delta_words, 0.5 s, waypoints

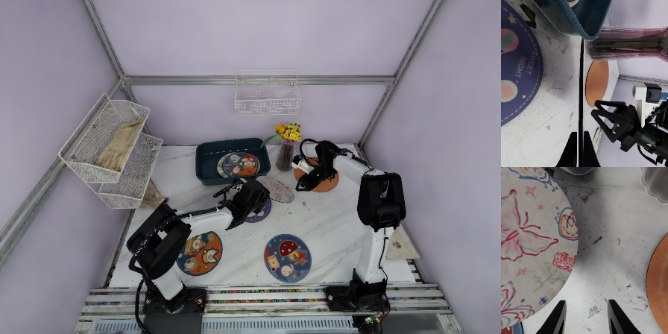R 220 796 547, -48 88 8, 65 30 70, 39. L 64 740 481, 48 54 69, 39 -84 38, 3. Camera 877, 0 77 64, 100 0 0

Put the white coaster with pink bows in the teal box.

R left 2 down 1 away 1 tipaway 0 close 1 L up 38 away 14 tipaway 3 cw 2 tipright 3 close 3
